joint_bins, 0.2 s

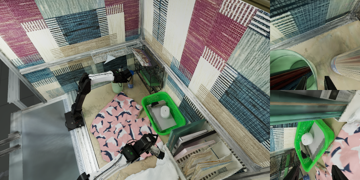R joints 11 86 72 -22 -1 79, 441 -215 233, 79 18 -59, -53 -29 -80, 53. L joints 1 120 107 -55 -39 -56, 480 421 154, 27 63 -73, 91 -42 -2, 29. Camera 199 -425 1152, 27 54 -80, 90 -44 0

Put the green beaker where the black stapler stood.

128 128 128 128 128 128 144 128 128 128 128 128 128 76
